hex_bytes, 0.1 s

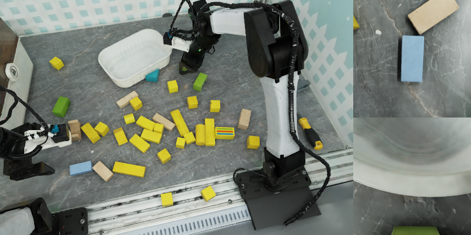R 32 680 593, -40 91 12, 28 0 96, 65. L -311 570 202, 29 95 9, 27 1 -96, 65. Camera 701, 0 88 48, 100 0 0

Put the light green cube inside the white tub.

8008008008008008005BB80080080080080080051E
